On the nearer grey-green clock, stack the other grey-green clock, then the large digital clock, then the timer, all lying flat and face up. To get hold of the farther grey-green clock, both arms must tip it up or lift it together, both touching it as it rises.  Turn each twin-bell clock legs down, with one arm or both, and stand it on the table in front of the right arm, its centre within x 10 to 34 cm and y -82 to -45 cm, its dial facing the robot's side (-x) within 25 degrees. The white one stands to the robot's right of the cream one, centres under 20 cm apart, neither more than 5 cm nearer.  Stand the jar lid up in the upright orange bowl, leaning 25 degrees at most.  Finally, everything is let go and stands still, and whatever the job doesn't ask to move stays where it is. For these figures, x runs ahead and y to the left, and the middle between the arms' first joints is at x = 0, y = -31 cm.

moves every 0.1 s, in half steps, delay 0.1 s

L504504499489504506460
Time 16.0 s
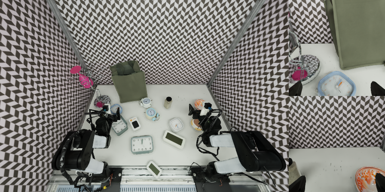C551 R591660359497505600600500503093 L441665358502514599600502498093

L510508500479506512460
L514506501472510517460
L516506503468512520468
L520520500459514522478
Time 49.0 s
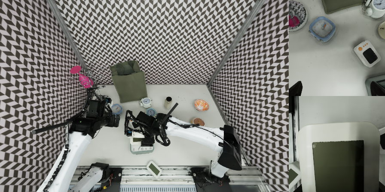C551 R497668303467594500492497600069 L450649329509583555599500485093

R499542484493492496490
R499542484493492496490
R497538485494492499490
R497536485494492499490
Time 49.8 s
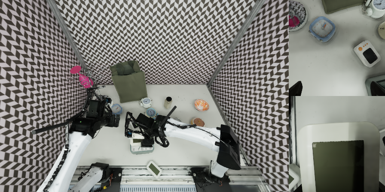C551 R496672303467594500492497600076 L450649329509583555599500485093

R497520483493492496517
R499518485493492495500
R498516487494494497500
R500512490494494497500
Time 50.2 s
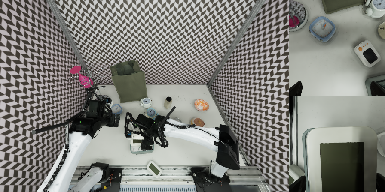C551 R496673302467594499491498600092 L450649329509583555599500485093

R500510490496496497500
R500510490496496497500
R500510490496496497500
R502510492496496497500
R502510492496496497500
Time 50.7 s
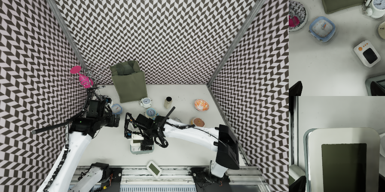C551 R495673302467594498490498599092 L450649329509583555599500485093

R501510494
R503508496
R503504496
hold
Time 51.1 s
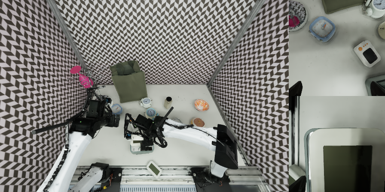C551 R495674301467594497488499599092 L450649329509583555599500485093

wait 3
R505476505 L522518504492488498491
R508450510 L543538508484478497491
R513426515500504500500 L559556512478468496494
R520416520502506502500 L556560517476456497500
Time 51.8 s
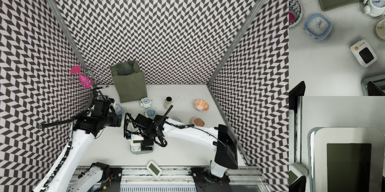C551 R495671301468595496488500599092 L455652329509586550599497487084

R546430523502518502500 L549556520478448498500
R568440530503528505500 L548550524482446498500
R583448535506538509500 L550540526484446497500
R592460540508548512500 L550536524486448497500
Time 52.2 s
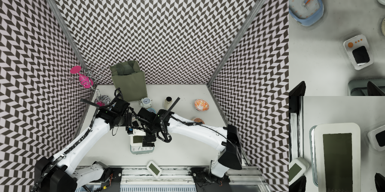C551 R500662304467594498494500600092 L466664330501593536600497506083

R568476536509540508500 L533522519492460498500
R561482543510544510500 L532526514490462500500
R561484551512548513500 L536530513486460499500
R555488543510540512500 L532526514487468502500
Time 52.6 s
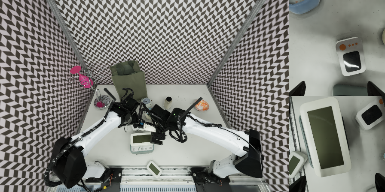C551 R512659307465593505511499599092 L473670332496595529597496525083

R561478551513544515500 L537536509484468501500
R563474553517548516500 L538538503482466500500
R555480543514542513500 L534530505484472501500
R560478548514546513500 L521520498487482502500
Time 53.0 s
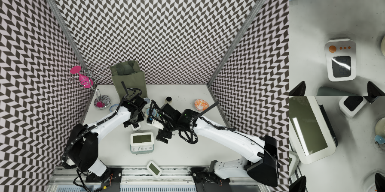C551 R522659311463592514530497595092 L480676335493597522592498539083

R565478554515548515500 L504506493491488502500
R558486546514542513500 L497498493496494501500
R564482547514544513500 L497498493495496503500
R565478552516548513500 L497500493
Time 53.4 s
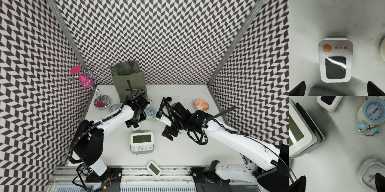C551 R532658316463590524547496588092 L482678336493598520589497545083

R557482544514540511500 L497500493
R564482547514544513500 L499500494
R570482550516548513500 L499502496
R559484542514542511500 L499504496
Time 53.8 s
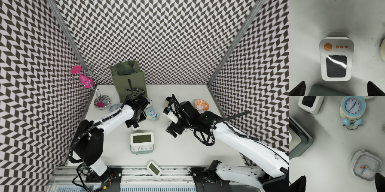C551 R540657320465588533562496578092 L482677335492598519589498546083

R566482546516544513500 L498504498
R570480548516548513500
R561482543514540511500
R561480543514542511500
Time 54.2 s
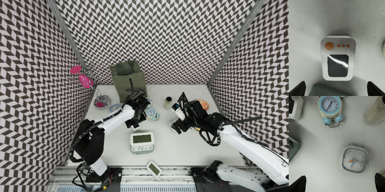C551 R551656325469585542577497564092 L482678335491598518589500546083

R559480540516540511500
R562484539516540511500
R547484532515532509500
R539482530515528507500
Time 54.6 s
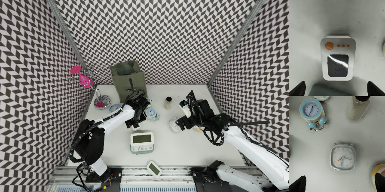C551 R559656329473583548586498551092 L482678335491598518589500546083

R537484530513526507500
R539484528513526507500
R537484528513524507500
R532484525513522505500
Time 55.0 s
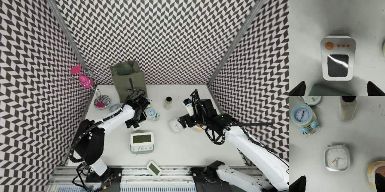C551 R563655332476582552591500542092 L482678335491598518589500546083

R528484522513520505500
R528484522513520505500
R530484522513520505500
R529484520513520505500
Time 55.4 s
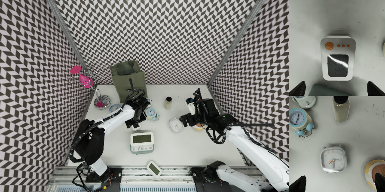C551 R565655333477581553592501538092 L482678335491598518589500546083

R521484516514516503500
R517484516512514502500
R515484515512512502500
R515484515512512502500
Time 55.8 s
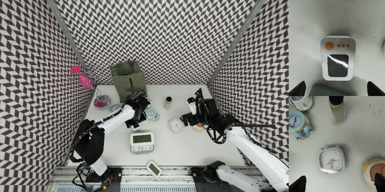C551 R566655333478581555593501536092 L482678335491598518589500546083

R515486515512512502500
R512488513510510502500
R509492508506506501500
R503496505
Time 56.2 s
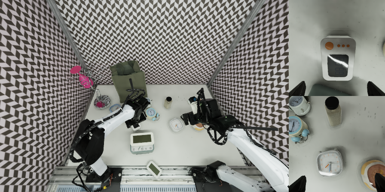C551 R568654335480578559595501532092 L482678335491598518589500546083

hold
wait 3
L499526506
L496554511500502500500
L493574513
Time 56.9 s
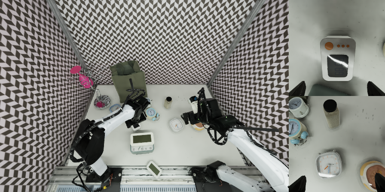C551 R568653335480578560595500531092 L482679335491598518589500546083

L490582510
L489578514
L490572520
L491554517
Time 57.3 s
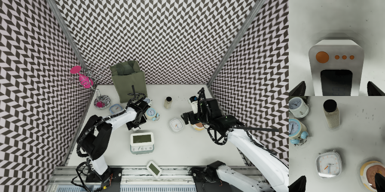C551 R568653335480578560595500531092 L482690336490598516589501545083

L491536513
L493518507
L491512502
L489512496500502500494
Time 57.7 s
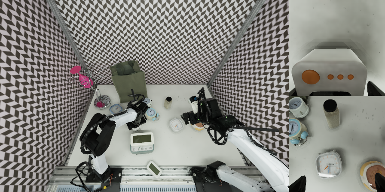C551 R568653335480578560595500531092 L483695338492598518589499545083

L485510493498502502494
L485510491498500502492
L487506493498500502495
L487504493498500502473
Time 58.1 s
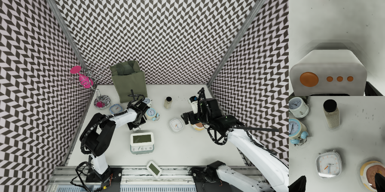C551 R568653335480578560595500531092 L483695338492598519589499545074

L487504493498500502475
L489502494498500502487
L489502494498500502488
L489482494498500502488
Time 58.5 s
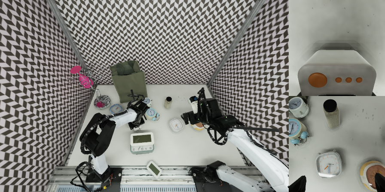C551 R568653335480578560595500531092 L482695338492598519589499545061

L491460496498500502488
L494430497
L502402500
L510376510507502495490
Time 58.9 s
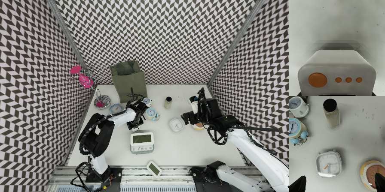C551 R568653335480578559595500531092 L480693337490598515589502545061

L509368508507502495490
L504372499
L502376492
L500378490
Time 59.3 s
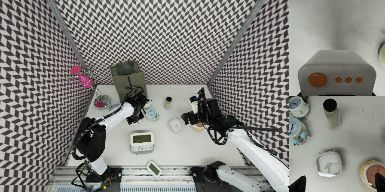C551 R568653335480578559595500531092 L481676340492598519589499545061

L500376488
L499410485
L497444483
L497474483
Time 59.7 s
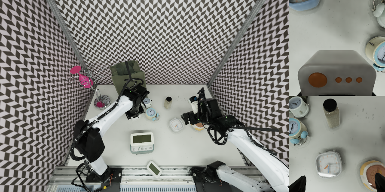C551 R568653335480578559595500531092 L481661340492598519589499545061

L502478488
L507478495
L508478500
L510478502505500495490
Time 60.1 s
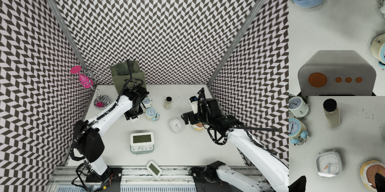C551 R568653335480578559595500531092 L480661338490598516589502545061

L508480502505500495490
L506486501
L504492499
L504498499
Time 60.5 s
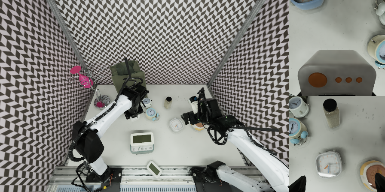C551 R568653335480578559595500531092 L480658339491598519589499545061

hold
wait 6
L504500489500516502490
L507498477500532502490
L510498467500546502490
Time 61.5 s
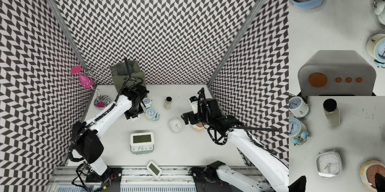C551 R568653335480578559595500531092 L481658338492598519590499543061

L511500463498554502490
L513502466500556502490
L514506468500558502490
L514506468499560504490
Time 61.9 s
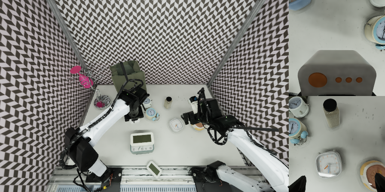C551 R568653335480578559595500531092 L483656332497598520598499522061

L516504469500560502490
L518504471500560502490
L516506469500560502490
L518506469502560502490
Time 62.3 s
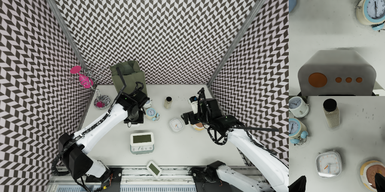C551 R568653335480578559595500531092 L485655326502598519600499495061

L518506469502560502490
L518504469502560500490
L518504469500560500490
L518504469500562500490
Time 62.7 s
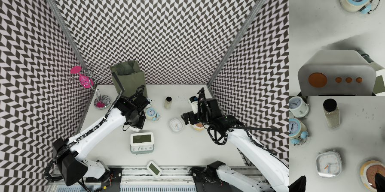C551 R568653335480578559595500531092 L487655320507598518595499468061

L519506467500562502490
L519506465500562502490
L517506465500560502490
L516506462500560502490
